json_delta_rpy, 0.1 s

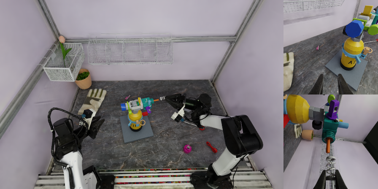R 359 -85 265, 24 96 10, -20 -5 98, 18. L 256 272 229, 76 -58 -29, -61 -79 -1, 23. Camera -110 67 878, 63 -2 -77, -2 -100 0

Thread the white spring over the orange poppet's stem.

{"right": {"grip": 0.00}, "left": {"grip": 0.24}}
